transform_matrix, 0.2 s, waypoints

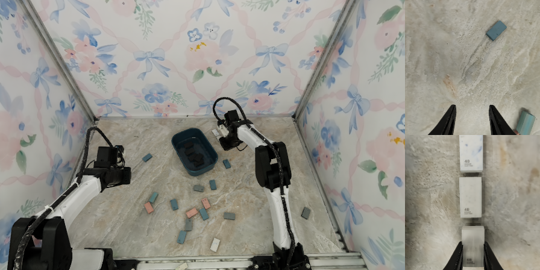R 533 -162 21, 31 14 -94, 44 -90 1, 23. L 332 293 102, 50 0 -87, -1 -100 -1, 37. Camera -113 -22 907, 63 -2 -78, -2 -100 0
right matrix: 0.844 0.441 0.306 0.533 0.419 -0.898 0.137 -0.162 0.335 0.013 -0.942 0.021; gripper: 0.023
left matrix: 0.868 -0.012 0.497 0.332 -0.013 -1.000 -0.002 0.293 0.497 -0.005 -0.868 0.102; gripper: 0.037

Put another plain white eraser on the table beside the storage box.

right matrix: 0.840 0.446 0.310 0.535 0.419 -0.895 0.152 -0.160 0.345 0.003 -0.938 0.018; gripper: 0.012
left matrix: 0.867 -0.011 0.497 0.332 -0.012 -1.000 -0.002 0.293 0.497 -0.004 -0.867 0.102
